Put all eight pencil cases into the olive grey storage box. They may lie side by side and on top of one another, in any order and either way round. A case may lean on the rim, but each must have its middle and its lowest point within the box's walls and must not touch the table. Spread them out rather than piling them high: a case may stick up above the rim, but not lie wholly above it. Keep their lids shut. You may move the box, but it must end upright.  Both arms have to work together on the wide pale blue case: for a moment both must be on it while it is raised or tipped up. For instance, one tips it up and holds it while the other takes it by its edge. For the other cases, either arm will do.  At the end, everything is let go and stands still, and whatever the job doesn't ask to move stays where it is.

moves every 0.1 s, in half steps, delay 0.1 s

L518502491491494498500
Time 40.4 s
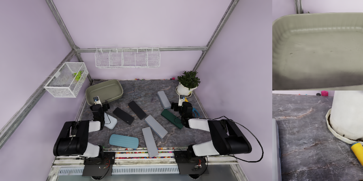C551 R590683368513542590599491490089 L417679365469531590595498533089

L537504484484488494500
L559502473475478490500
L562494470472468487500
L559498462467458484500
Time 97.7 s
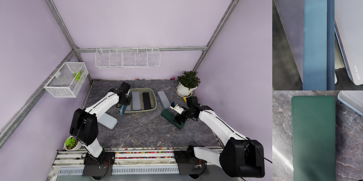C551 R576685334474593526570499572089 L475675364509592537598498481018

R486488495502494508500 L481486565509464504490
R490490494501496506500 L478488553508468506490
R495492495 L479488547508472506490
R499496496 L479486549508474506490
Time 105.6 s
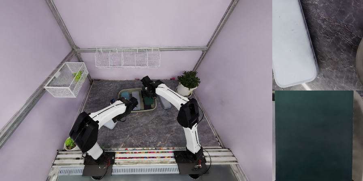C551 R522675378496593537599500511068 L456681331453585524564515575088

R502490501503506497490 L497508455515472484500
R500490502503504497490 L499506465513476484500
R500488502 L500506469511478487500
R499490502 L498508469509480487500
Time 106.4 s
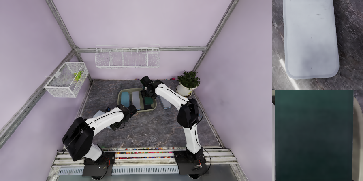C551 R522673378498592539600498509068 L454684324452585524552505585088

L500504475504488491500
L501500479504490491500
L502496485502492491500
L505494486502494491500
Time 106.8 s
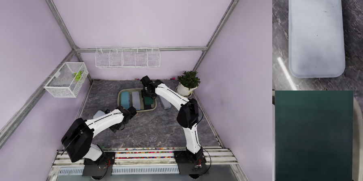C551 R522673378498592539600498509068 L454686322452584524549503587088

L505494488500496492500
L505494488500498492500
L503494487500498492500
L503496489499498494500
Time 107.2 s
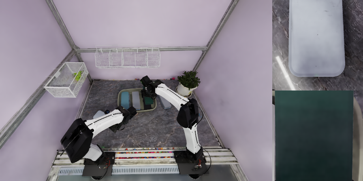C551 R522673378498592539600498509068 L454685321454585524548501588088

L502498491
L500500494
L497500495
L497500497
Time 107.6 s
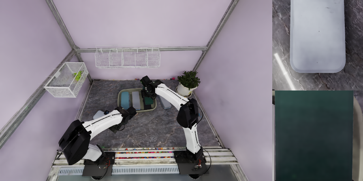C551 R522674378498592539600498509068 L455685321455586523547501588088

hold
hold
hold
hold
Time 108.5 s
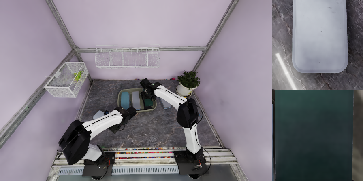C551 R523683376500593537600497508068 L454685320455586523547501588088

R489556507505504503490
R492544508505504503490
R495536505505502503490
R499534502
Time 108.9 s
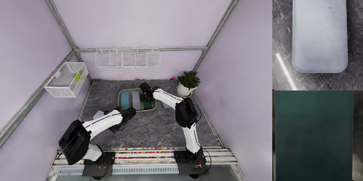C551 R521690377499592538600498508068 L454685320455586523547501588088

R500532500
R500522500502502500514
R500516500502502500512
R501514498500502500510
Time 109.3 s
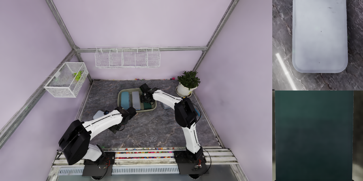C551 R521692378498592540600499507079 L454685320455586523547501588088

R503514495
R504516493
R506516492
R506486492 L497520503
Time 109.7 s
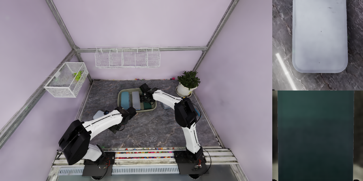C551 R521693378498592540600499507079 L454685320455586523547501588088

R505450495 L495542505500498500500
R503426497 L493554506
R506402500 L495550505
R516394498 L497538511503496497500
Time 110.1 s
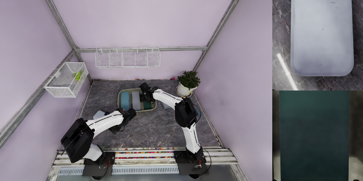C551 R520687378498592539600499507079 L454691320453586521547504588088

R525388494500498498500 L499532513505496497500
R527404491 L498526509
R544406493500496498511 L497526505
R563408494500494498511 L497524503
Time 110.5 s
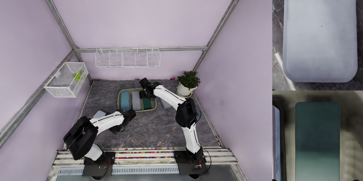C551 R522677378499592538600498508086 L454695321454586522546502589088

R574402498502492500507 L495524503
R585412501503490503500 L494522501
R587426501503488503500 L495520503
R591446500503486503500 L495518503
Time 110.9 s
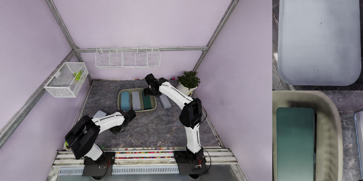C551 R533668380499592539600497508089 L454697321455586522546502589088

R564466494500486502500 L494514501
R559486497501484504500 L487510505
R561494503503484505500 L477506508
R569500503506484507500 L470504512
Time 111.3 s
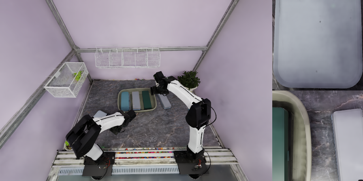C551 R547671380499594535599496512089 L453699321454586521545502589088

R554486509508486506500 L476502510
R549492514512486507500 L480500511
R541498516514484507500 L481498513
R539510509510484508500 L478498512
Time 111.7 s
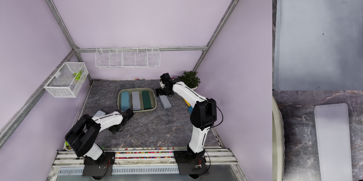C551 R557677380498594534599497515089 L450700322454587520545503589088

R536506512510486508500 L481496513
R524486514512488507500 L486494510
R516482513514490507500 L488494509
R509480512514490507500 L487494507
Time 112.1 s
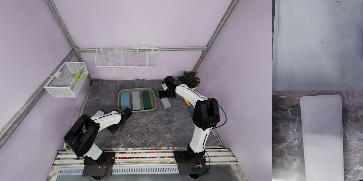C551 R563682382497594534599497516089 L448700323454587520545503589088

R508486508512490507500 L487494507
R510484508510492506500 L487494507
R510482508510492506500 L487494507
R510480508510494506500 L489496507
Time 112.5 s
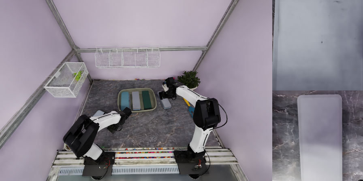C551 R564685382496594535598497519089 L447699324454587520546503589088

R510484506508492506500 L489496507
R509484504508494506500 L489496507
R508482506508494506500 L489496507
R503480503507494504500 L491494506
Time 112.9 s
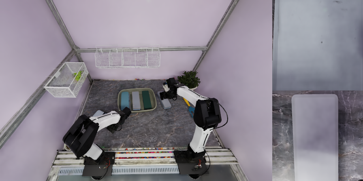C551 R566687382495593535598498520089 L447700324454587520546504589089

R501476504507494504500 L491494504
R499476502507494504500 L491494504
R500476502505496505500 L493496504
R500476500505496505500 L495496505
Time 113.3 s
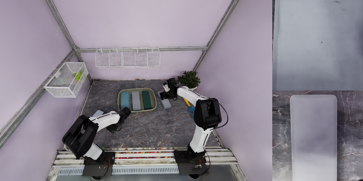C551 R566687382495593536598497520089 L446699324455587521546502589089

R500474500505496505500 L497498505
R500474500505496505500 L499498502
R498478500505498505500
R498488500
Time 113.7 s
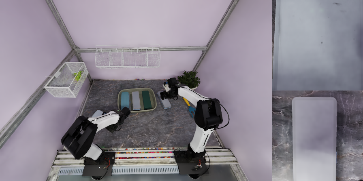C551 R566684383493592538598499522089 L446699325454586522546501589089

hold
R500504500
R500504500
hold
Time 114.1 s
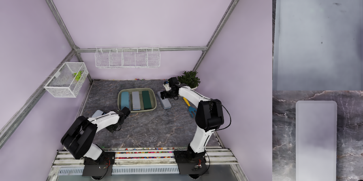C551 R566683383492592538598500522089 L446699325454586522546501589089

R502504500
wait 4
R500526502
R499552504
R499572504
R498582509
R497578511
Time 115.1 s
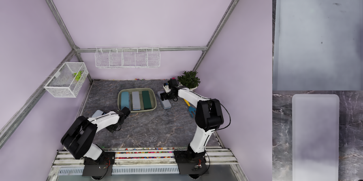C551 R566690382492592538598499522089 L446699325454586522546501589089

R497568511
R497550511
R496542509
R498538507
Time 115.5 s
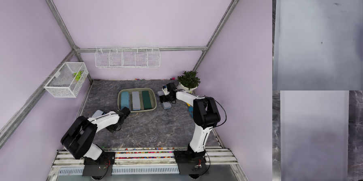C551 R566698383492592539597499522089 L446699325454586522546501589089

R497538505
R499534502498500499460
R498528500498500499460
R500522498496500499460
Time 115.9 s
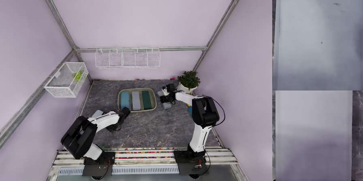C551 R566700383492591540597499522067 L446699325454586522546501589089

R500522498496500499460
R500522498496500499460
R500522498496500499460
R500500498
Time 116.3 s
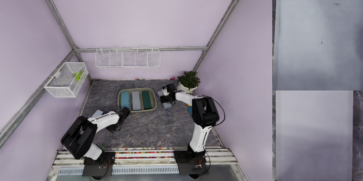C551 R566700383492591540597499522067 L446699325454586522546501589089

R500476498
R500434498
R500394498498504499490
R487356499500506500490
R476332494502510500490
